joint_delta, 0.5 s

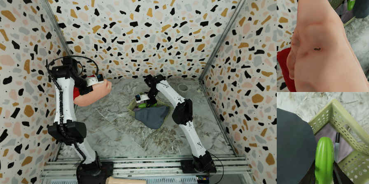R joints 29 146 146 -91 -22 -75, 387 -11 99, -18 33 -93, 96 27 -9, 35. L joints 11 102 126 -91 19 79, 371 324 308, 41 -25 -88, -88 -36 -31, 4. Camera -125 62 875, 64 -2 -77, -2 -100 0

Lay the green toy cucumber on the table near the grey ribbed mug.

R497461518481487496465 L500500500500500500496
